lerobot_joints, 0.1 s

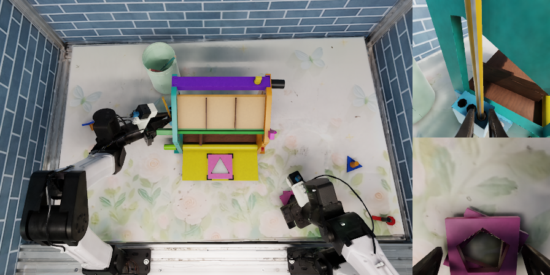R joints 17 56 21 -40 -3 -8, 163 -249 21, 24 12 -96, 42 -91 -1, 91. L joints 0 115 48 40 57 22, 427 157 94, 47 -85 -24, -87 -49 2, 17. Camera 154 18 868, 26 2 -97, -1 -100 -2
{"right_j1.pos": 17.4, "right_j2.pos": 56.5, "right_j3.pos": 21.3, "right_j4.pos": -39.9, "right_j5.pos": -2.9, "right_j6.pos": -7.6, "right_grip.pos": 99, "left_j1.pos": -0.4, "left_j2.pos": 114.7, "left_j3.pos": 47.7, "left_j4.pos": 40.5, "left_j5.pos": 57.1, "left_j6.pos": 21.7, "left_grip.pos": 19}

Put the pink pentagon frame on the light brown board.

{"right_j1.pos": 17.4, "right_j2.pos": 56.4, "right_j3.pos": 21.2, "right_j4.pos": -39.9, "right_j5.pos": -2.8, "right_j6.pos": -7.5, "right_grip.pos": 100, "left_j1.pos": -0.4, "left_j2.pos": 114.7, "left_j3.pos": 47.7, "left_j4.pos": 40.4, "left_j5.pos": 57.1, "left_j6.pos": 21.7, "left_grip.pos": 20}
